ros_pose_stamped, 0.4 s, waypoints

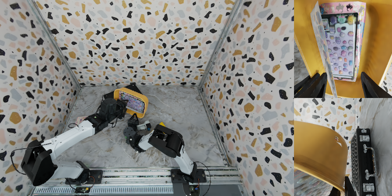R 342 18 134, 100 -9 -2, -3 0 -100, 6. L 361 70 228, 79 -42 -45, 39 -22 89, 60. Camera -123 -52 880, 64 -1 -77, -1 -100 1
right_pose: {position: {x: 0.3421, y: 0.0177, z: 0.1335}, orientation: {x: -0.484, y: 0.528, z: -0.518, w: 0.468}}
right_gripper: {position: 0.0059}
left_pose: {position: {x: 0.3615, y: 0.0703, z: 0.2279}, orientation: {x: 0.732, y: 0.433, z: 0.275, w: 0.449}}
left_gripper: {position: 0.0599}

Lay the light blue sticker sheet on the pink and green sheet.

right_pose: {position: {x: 0.3421, y: 0.0175, z: 0.1335}, orientation: {x: -0.484, y: 0.528, z: -0.518, w: 0.469}}
right_gripper: {position: 0.0000}
left_pose: {position: {x: 0.3616, y: 0.0723, z: 0.2166}, orientation: {x: 0.764, y: 0.465, z: 0.236, w: 0.379}}
left_gripper: {position: 0.0521}
